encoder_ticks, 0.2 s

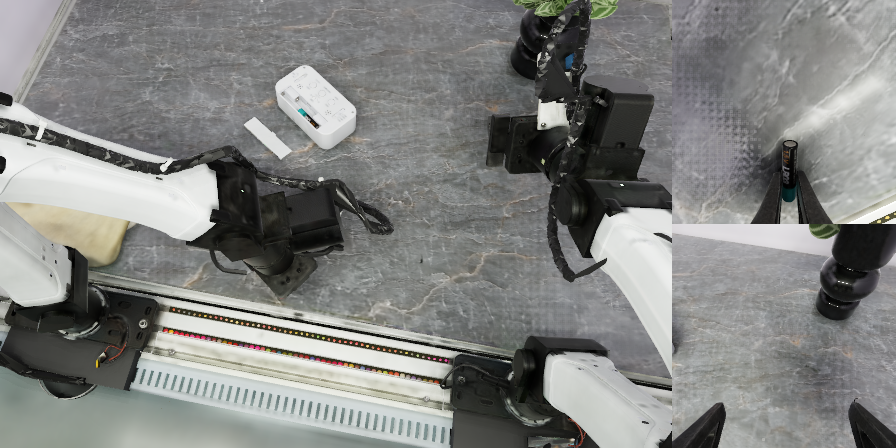R joints 7 61 31 -6 -6 -4, 328 -249 144, 79 20 -58, 24 -97 0, 91. L joints -69 93 47 -35 -7 -33, 115 41 14, 15 -11 -98, -60 -80 0, 9. Camera -104 -73 710, 39 8 -92, 18 -98 -1
2132,2744,2404,1983,1978,1997,91,1258,3111,2586,1655,1971,1677,9

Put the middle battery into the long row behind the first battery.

2132,2744,2404,1983,1978,1997,91,1261,3094,2564,1657,1976,1673,0
